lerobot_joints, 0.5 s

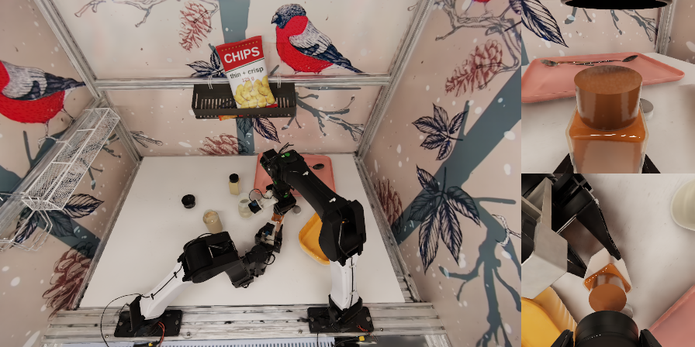R joints 30 113 107 -84 0 -88, 331 -123 152, 0 2 -100, 90 43 1, 43. L joints -65 140 57 81 -41 -3, 316 -115 44, 91 -40 -3, -40 -91 1, 40. Camera -124 -55 883, 65 0 -76, -2 -100 -1
{"right_j1.pos": 29.6, "right_j2.pos": 112.6, "right_j3.pos": 107.4, "right_j4.pos": -83.5, "right_j5.pos": 0.5, "right_j6.pos": -87.7, "right_grip.pos": 49, "left_j1.pos": -64.5, "left_j2.pos": 140.0, "left_j3.pos": 57.0, "left_j4.pos": 80.6, "left_j5.pos": -40.8, "left_j6.pos": -2.6, "left_grip.pos": 46}

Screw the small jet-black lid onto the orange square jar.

{"right_j1.pos": 30.0, "right_j2.pos": 112.5, "right_j3.pos": 100.2, "right_j4.pos": -77.0, "right_j5.pos": 1.1, "right_j6.pos": -87.3, "right_grip.pos": 32, "left_j1.pos": -64.5, "left_j2.pos": 139.6, "left_j3.pos": 57.0, "left_j4.pos": 79.7, "left_j5.pos": -40.8, "left_j6.pos": -2.6, "left_grip.pos": 30}
